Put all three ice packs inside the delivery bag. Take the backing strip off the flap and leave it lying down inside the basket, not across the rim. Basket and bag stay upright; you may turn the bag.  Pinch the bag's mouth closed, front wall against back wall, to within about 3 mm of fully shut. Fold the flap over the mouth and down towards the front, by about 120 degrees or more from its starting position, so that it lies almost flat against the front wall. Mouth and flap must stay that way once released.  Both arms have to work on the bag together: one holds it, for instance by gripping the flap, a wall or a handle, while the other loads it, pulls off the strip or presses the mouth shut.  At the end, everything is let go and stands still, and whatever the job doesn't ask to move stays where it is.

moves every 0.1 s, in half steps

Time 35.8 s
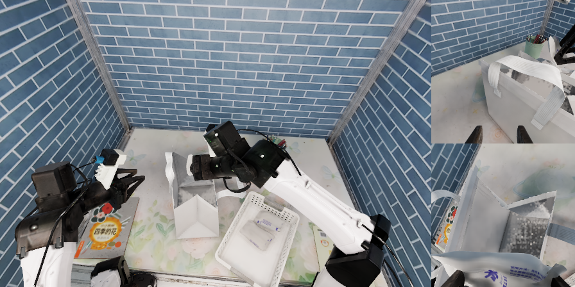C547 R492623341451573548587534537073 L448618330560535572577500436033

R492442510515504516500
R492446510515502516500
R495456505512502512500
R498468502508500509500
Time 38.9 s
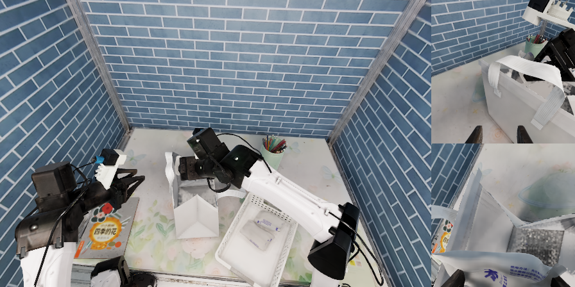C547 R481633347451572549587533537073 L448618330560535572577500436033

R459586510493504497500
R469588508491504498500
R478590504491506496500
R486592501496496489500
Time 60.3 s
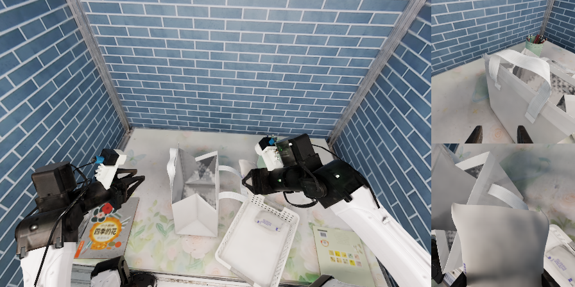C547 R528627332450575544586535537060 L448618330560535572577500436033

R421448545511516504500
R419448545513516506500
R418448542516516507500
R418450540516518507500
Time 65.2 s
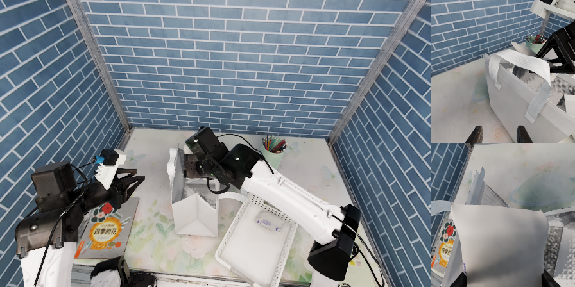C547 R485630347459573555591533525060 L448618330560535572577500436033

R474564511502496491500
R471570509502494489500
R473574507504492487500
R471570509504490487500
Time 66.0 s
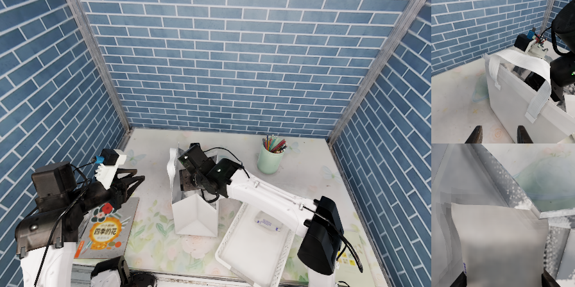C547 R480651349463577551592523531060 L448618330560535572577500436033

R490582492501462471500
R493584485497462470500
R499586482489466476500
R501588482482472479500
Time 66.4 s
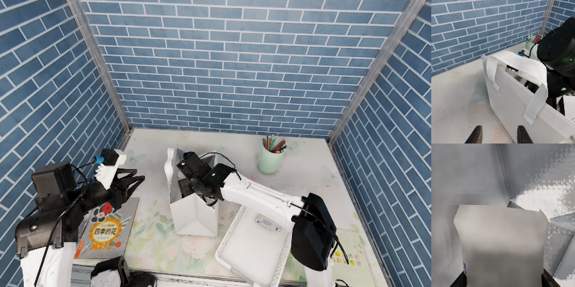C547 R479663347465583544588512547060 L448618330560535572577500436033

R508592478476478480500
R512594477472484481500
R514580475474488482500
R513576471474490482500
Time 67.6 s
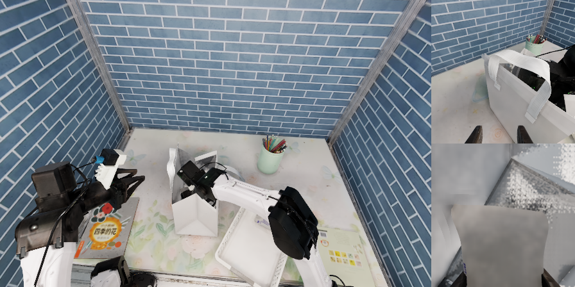C547 R481683343473593525586511550060 L448618330560535572577500436033

R506526491490500490500
R507522493490500492500
R507514493493500493500
R507508493493500495500
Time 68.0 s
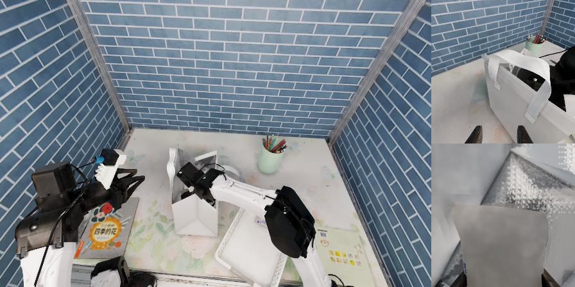C547 R482685343475594523586511550060 L448618330560535572577500436033

R505506493493500495514
R505506493493500495510
R507506495495500495505
R507508495495500495500
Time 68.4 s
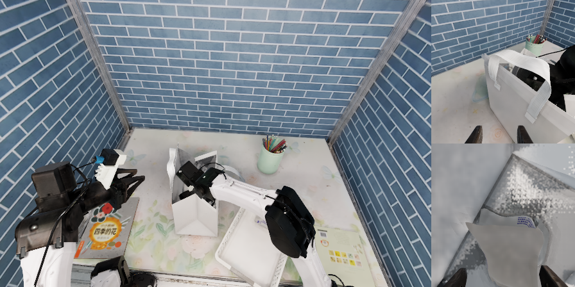C547 R481684343474594523586511550070 L448618330560535572577500436033

R509514492495500493500
R507512495495500495500
R506508497
hold
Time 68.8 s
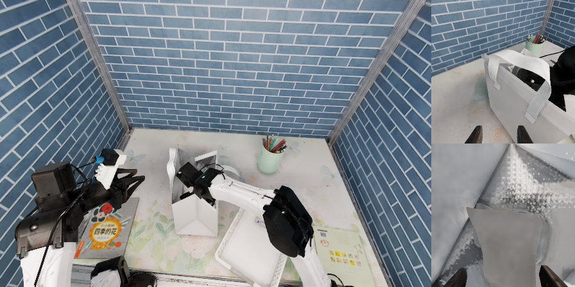C547 R482686342477595520586510550070 L448618330560535572577500436033

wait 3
R495474507509498506500
R490450514516498511500
R487426517523496516495
R485404519530496519495
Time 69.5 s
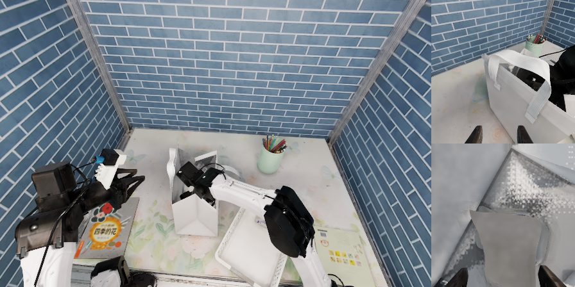C547 R482684342475594523586511550067 L448618330560535572577500436033

R486386523536500520492
R487382527538504519492
R488388525536512520492
R488394521532518519492
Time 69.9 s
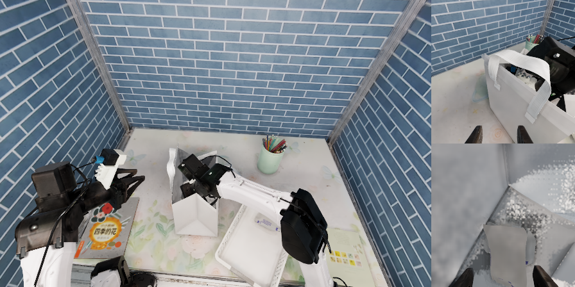C547 R481670347468588537586511549056 L448618330560535572577500436033

R490396514525528524492
R492394510518534529492
R498380509514536532494
R499368504512534534500
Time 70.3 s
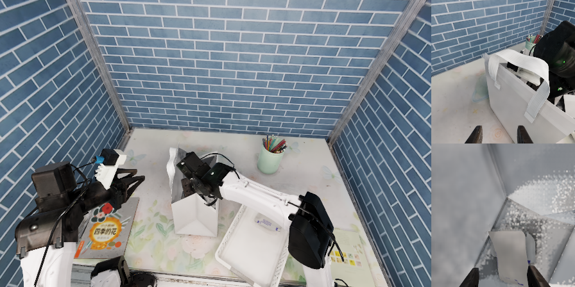C547 R480663347468584544591515539047 L448618330560535572577500436033

R506358501512530530500
R517358495511526526500
R523364492510520523500
R528372489508516519500
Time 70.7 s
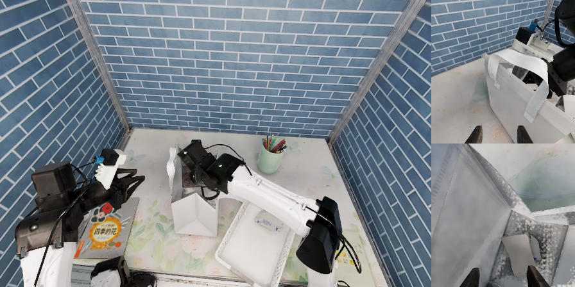C547 R481645348463578551593526527046 L448618330560535572577500436033

R530376484507512517500
R534374484509508517500
R544380476511506514500
R553382468513506514500
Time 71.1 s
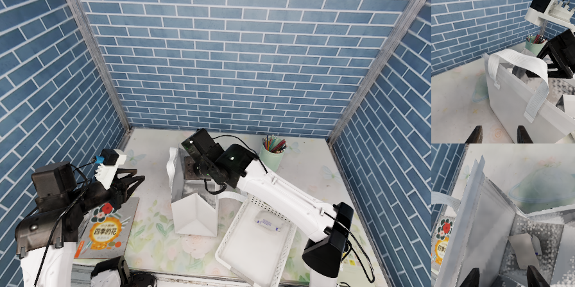C547 R484631346460575553592531525046 L448618330560535572577500436033

R573408466506512511500
R588432470499520508500
R571458479497518505500
R579488485492520499500
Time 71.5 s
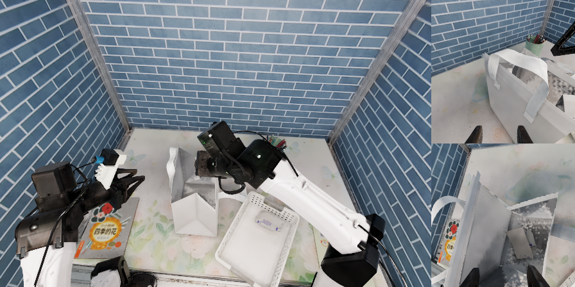C547 R494621342460573555591536519046 L448618330560535572577500436033

R583506487489522496500
R575510488491520498500
R583500485494520499500
R586494482494520501500
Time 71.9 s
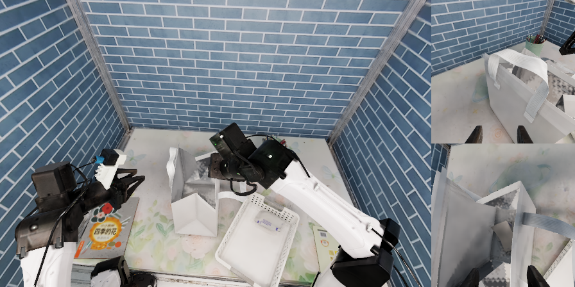C547 R503625341467578553594534509046 L448618330560535572577500436033

R575490486496516501500
R578496484496516501507
R580502481494516499507
R567506479494512499505
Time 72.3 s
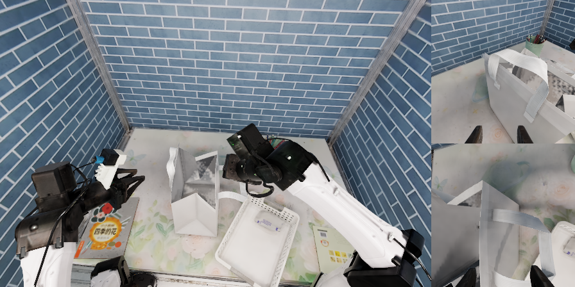C547 R517626339474581552595532497052 L448618330560535572577500436033

R572502481494514499506
R575506478494514499505
R567508477496512499500
R573510476496514499505
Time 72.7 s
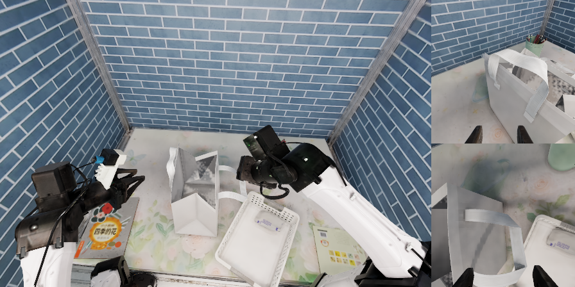C547 R528628338479584551595530489058 L448618330560535572577500436033

R575512474494512499505
R563510478496510501500
R569514475494512499506
R568520473494512499506
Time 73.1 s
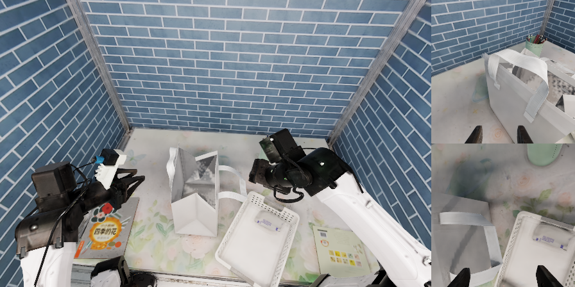C547 R539631335484586549593529479065 L448618330560535572577500436033

R556520475494508499500
R560526475493510497508
R560532475493510497508
R553532476493508497500
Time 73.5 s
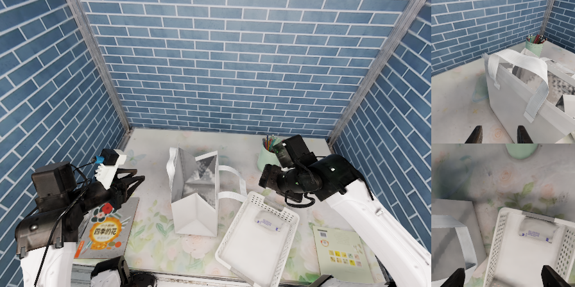C547 R549636332489589544592527470074 L448618330560535572577500436033

R554542482491512498509
R548550487489512498509
R545554488487512498505
R534560496487514496510
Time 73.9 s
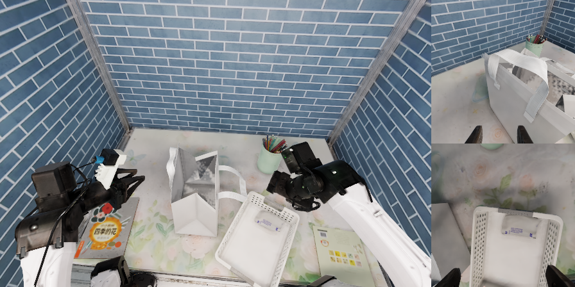C547 R557644330494593537589522460082 L448618330560535572577500436033

R521564502487516496510
R518574507487518496506
R512586510483522495500
R506588511482524493500
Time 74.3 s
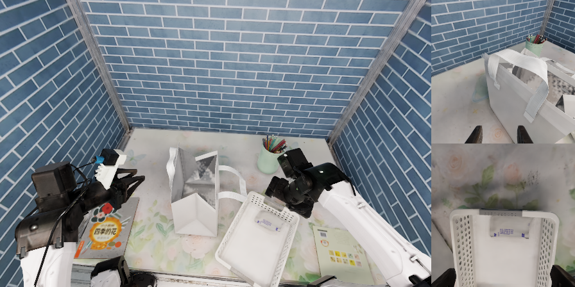C547 R560657329500597526585514450091 L448618330560535572577500436033

R500584512484524493500
R500558510493520493500
R501550506497516492500
R498544502499512492500
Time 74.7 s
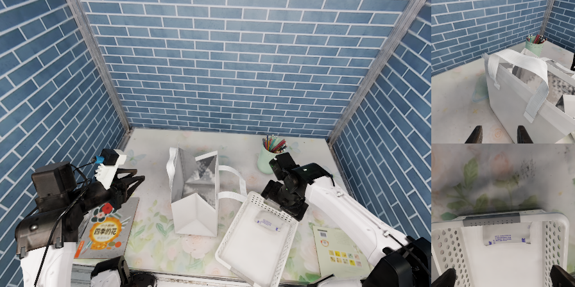C547 R560667330504598518580508440091 L448618330560535572577500436033

R498548498496510491500
R498548498494510491500
R500536498496508491500
R502528498499506492500
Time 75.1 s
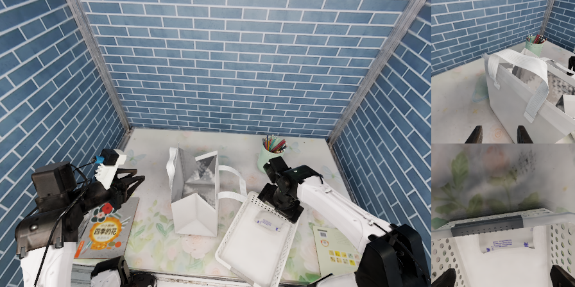C547 R559673330506599514577504437091 L448618330560535572577500436033

R503524493501502492500
R504524491499502492500
R504526491498500490500
R504524491498500490500
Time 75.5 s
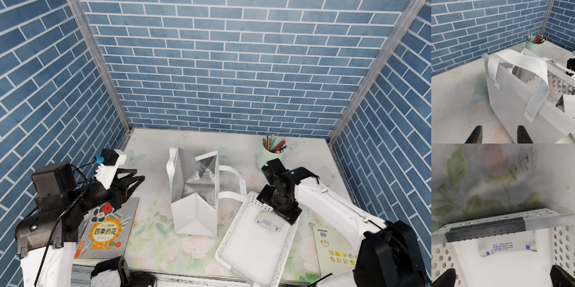C547 R559676330507599513576503435091 L448618330560535572577500436033

R504524491496500491500
R506518491499500492500
R507514493499500494500
R507508493501500494500
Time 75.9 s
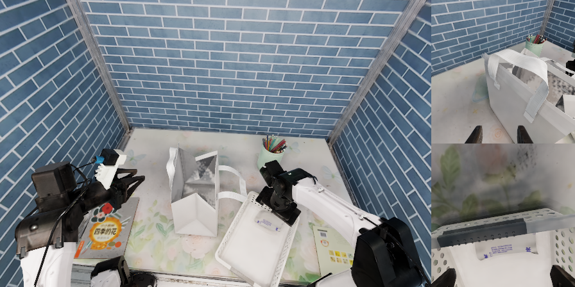C547 R558678330508599512576502435091 L448618330560535572577500436033

R507506495501500494500
R507506493501500494500
R507506493501498494500
R505504493499498494500
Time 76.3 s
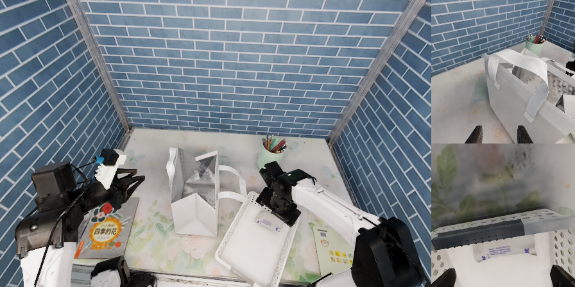C547 R559679329509599512576501435091 L448618330560535572577500436033

hold
hold
hold
hold
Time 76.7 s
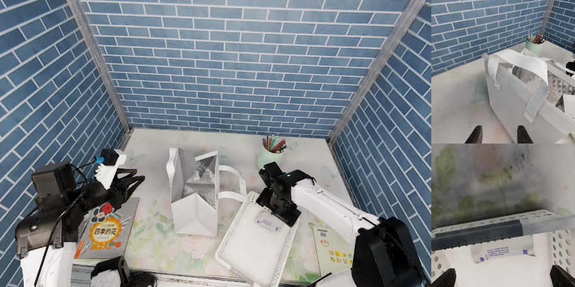C547 R559679329511599512576499435091 L448618330560535572577500436033

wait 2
R498518498
R496538499502500502500
R495556497
R494564499
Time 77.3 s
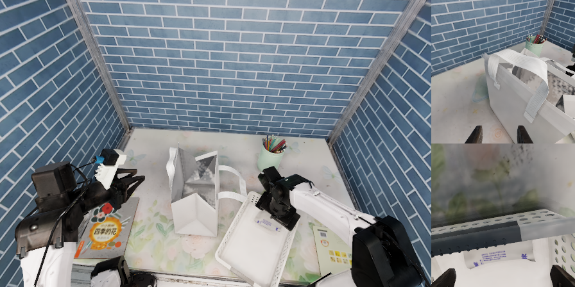C547 R559683327511599511577498436091 L448618330560535572577500436033

R492558510
R492556514
R492538514
R494534513
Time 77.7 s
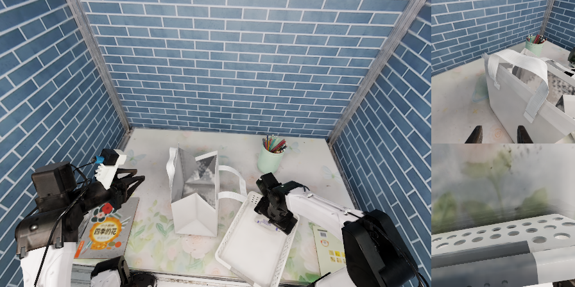C547 R559691327512599511577498436091 L448618330560535572577500436033

R494532511
R497532507
R498532502
R497526505
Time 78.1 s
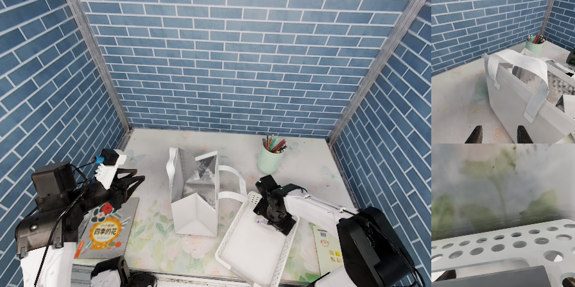C547 R559695328511599513577500436091 L448618330560535572577500436033

R497526505
R499522504
R498522502498500500500
R498524500
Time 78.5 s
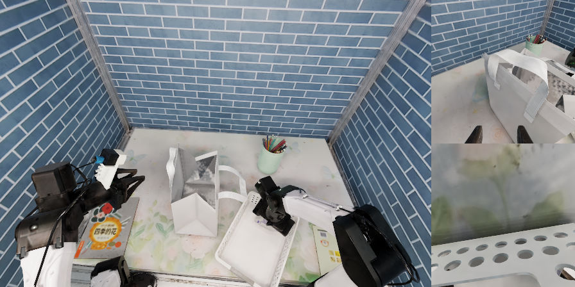C547 R559697328511599513577500436091 L448618330560535572577500436033

R500524500
R500520500
R500514500
R500512500
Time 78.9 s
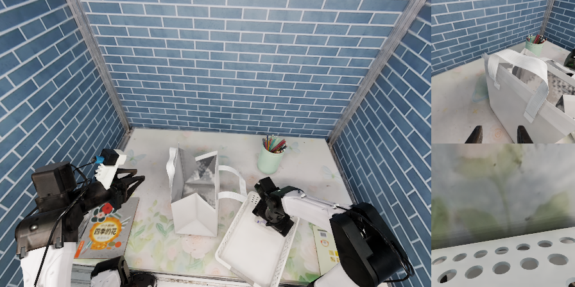C547 R559699328511599513577500436091 L448618330560535572577500436033

R500510498
R500510498
R500510498
R500510498
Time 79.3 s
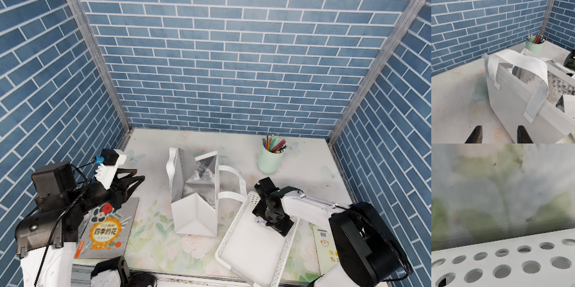C547 R559699328511599513577500436091 L448618330560535572577500436033

R500506498
R500506498
R500506498
R501506496
R501506496498500500495
R501506496498500500495
R501506496498500498492
